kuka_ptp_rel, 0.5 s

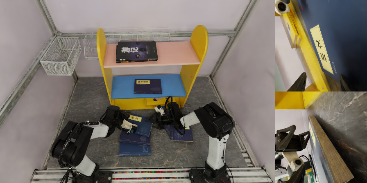R joints 25 115 44 30 -54 58, 304 -9 35, 6 92 -39, -6 -38 -92, 58. L joints -21 90 30 20 12 103, 338 129 49, 61 -48 -63, -47 41 -78, 56. Camera -134 71 872, 64 -1 -77, -2 -100 0

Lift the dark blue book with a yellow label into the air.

R: PTP_REL {A1 -0.10, A2 0.18, A3 -0.15, A4 0.70, A5 -0.22, A6 0.29}
R: GRIP(53.9)
L: PTP_REL {A1 0.01, A2 -0.53, A3 -0.24, A4 -0.06, A5 -0.03, A6 -0.21}
L: GRIP(56.3)
